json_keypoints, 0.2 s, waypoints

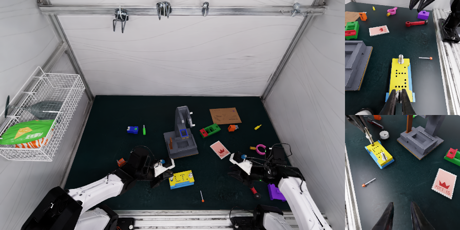R 190 -210 121, 35 68 -64, 89 -46 -1, 25. L 188 56 96, 16 -84 -51, -98 -19 0, 11. Camera -121 56 877, 64 -1 -77, -1 -100 1
{"right": {"points": [147.7, -292.4, 198.1, 170.0, -199.9, 121.6, 209.9, -220.8, 121.3]}, "left": {"points": [168.7, 157.3, 157.4, 173.3, 52.9, 96.4, 203.7, 58.9, 96.3]}}

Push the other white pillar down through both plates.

{"right": {"points": [147.8, -292.4, 198.1, 169.6, -199.7, 121.6, 210.3, -220.9, 121.2]}, "left": {"points": [167.0, 162.4, 148.3, 176.6, 55.2, 94.4, 196.2, 58.9, 94.2]}}
